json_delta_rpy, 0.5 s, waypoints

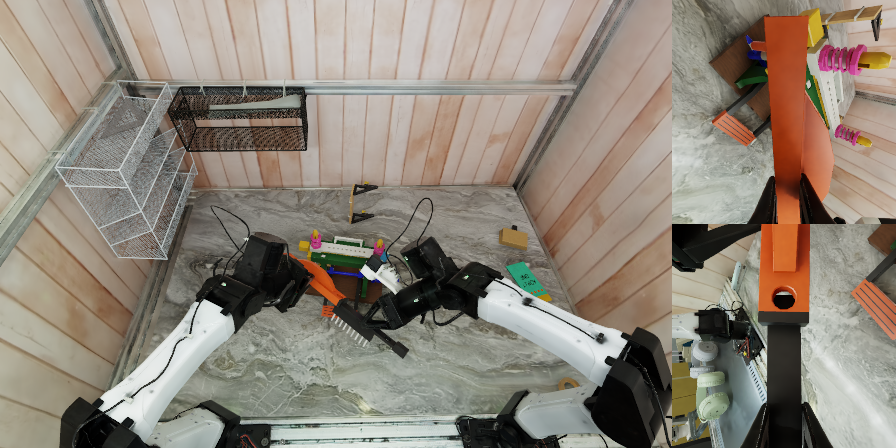R 188 -5 183, -10 77 -62, 54 -49 -69, 23. L 283 123 195, 50 -50 -70, 52 -47 71, 16. Camera -123 71 887, 63 -2 -78, -2 -100 0

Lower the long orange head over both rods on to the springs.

{"right": {"position": {"x": -0.1, "y": 0.1, "z": -2.2}, "rotation": {"roll": -0.2, "pitch": 0.1, "yaw": 0.2}, "grip": 0.00}, "left": {"position": {"x": 0.8, "y": 0.6, "z": 0.2}, "rotation": {"roll": 0.2, "pitch": -0.2, "yaw": 0.1}, "grip": 0.00}}
